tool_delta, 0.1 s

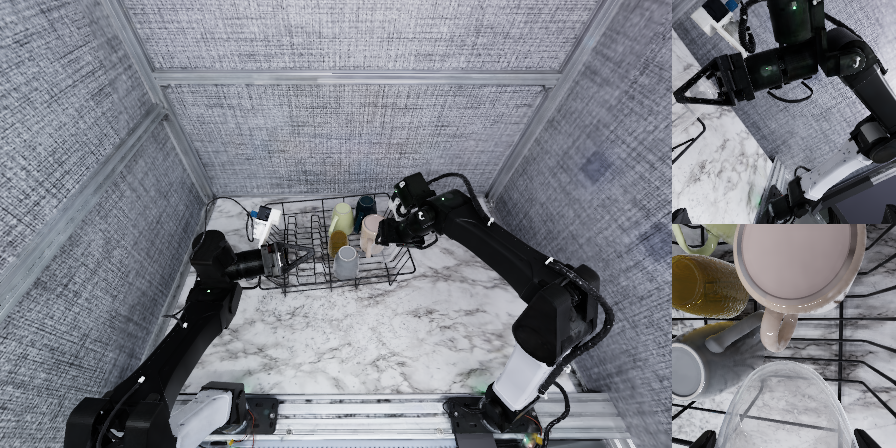R 146 605 442, -30 90 31, 95 28 12, 65. L -63 485 324, 97 0 23, 13 -82 -56, 95. Camera 795, 0 77 64, 100 0 0

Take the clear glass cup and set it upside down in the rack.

R499510521475500492459 L500500500500500500501
